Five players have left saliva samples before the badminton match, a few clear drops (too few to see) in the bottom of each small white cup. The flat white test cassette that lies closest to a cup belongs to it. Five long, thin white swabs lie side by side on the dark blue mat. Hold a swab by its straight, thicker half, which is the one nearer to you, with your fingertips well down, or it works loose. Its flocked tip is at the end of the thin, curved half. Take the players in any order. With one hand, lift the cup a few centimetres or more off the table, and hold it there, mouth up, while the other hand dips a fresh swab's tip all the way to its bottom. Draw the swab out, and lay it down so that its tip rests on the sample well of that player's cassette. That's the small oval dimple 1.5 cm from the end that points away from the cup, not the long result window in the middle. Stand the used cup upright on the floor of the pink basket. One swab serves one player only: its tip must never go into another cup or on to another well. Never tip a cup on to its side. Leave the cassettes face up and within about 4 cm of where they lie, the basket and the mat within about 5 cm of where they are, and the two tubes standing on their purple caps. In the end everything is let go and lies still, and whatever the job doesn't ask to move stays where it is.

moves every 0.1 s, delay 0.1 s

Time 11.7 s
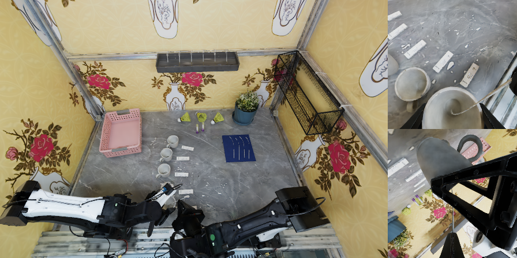C551 R481675308457528586424437482001 L471691311552572545565500424062

R502508502
R503508502
R503508502
R503508502
R503507502
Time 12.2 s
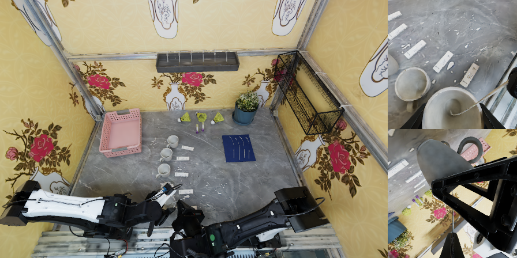C551 R481676308457528586425437482001 L471691311552572545565500424062

R501504501
hold
hold
hold
R506496502500500496500
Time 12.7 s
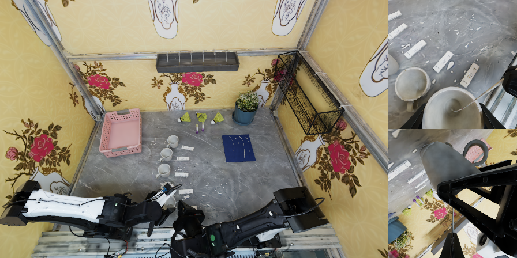C551 R482677308457528586424437482001 L471691311552572545565501424062

R512491503501500493500
R517475504501500493500
R519460505501500493500
R519447505501500497500
R520444505500500499500
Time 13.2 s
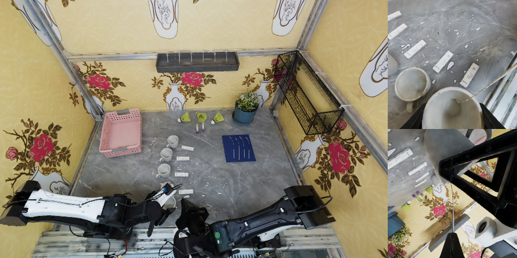C551 R485670309457529586422440481001 L471691311552572545565500424062

R529466504496497494500 L499499499500501501500
R535486502491494490500 L497499499500502502500
R545509500476494481500 L492493503500501504500
R550520498463495474500 L488486507500501504500
R536519500450503482500 L478476525499492503500
